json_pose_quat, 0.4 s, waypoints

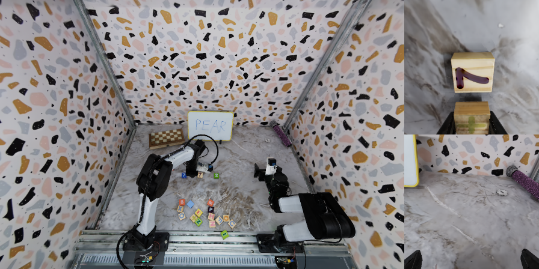R 356 -296 99, 97 -2 -25, 0 -100 8, 94. L 334 110 25, 0 0 -100, -100 0 0, 29. Camera -106 64 883, 66 -1 -75, 1 -100 2
{"right": {"position": [0.356, -0.296, 0.099], "rotation": [0.033, 0.791, 0.024, 0.610], "gripper": 0.094}, "left": {"position": [0.334, 0.110, 0.025], "rotation": [0.002, -0.707, 0.707, -0.001], "gripper": 0.029}}

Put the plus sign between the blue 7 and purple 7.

{"right": {"position": [0.357, -0.296, 0.099]}, "left": {"position": [0.332, 0.109, 0.019], "rotation": [-0.001, -0.706, 0.708, 0.006], "gripper": 0.018}}
